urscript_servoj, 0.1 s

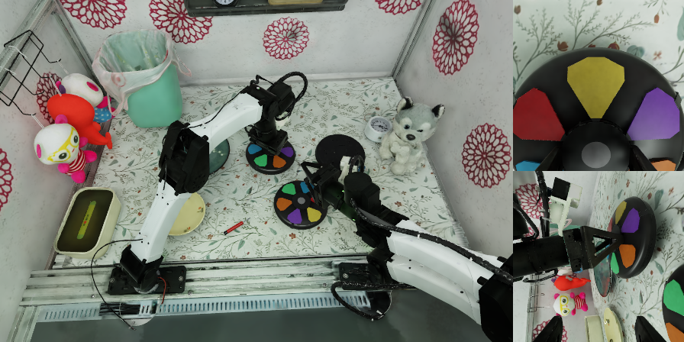R joints 36 44 9 17 -1 86, 238 -128 145, 77 57 -27, -17 -22 -96, 55. L joints -42 138 126 -68 0 -7, 383 -34 73, 14 -12 -98, -58 -81 1, 52. Camera -198 -1 832, 55 1 -84, -1 -100 -2
servoj([0.6296, 0.7748, 0.1574, 0.3027, -0.0143, 1.5058]) # right
rq_move(102) # right
servoj([-0.7274, 2.4071, 2.2029, -1.1898, 0.0001, -0.1150]) # left
rq_move(111) # left

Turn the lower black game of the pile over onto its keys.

servoj([-0.7292, 2.3694, 2.2217, -1.1666, -0.0138, -0.1143]) # left
rq_move(170) # left
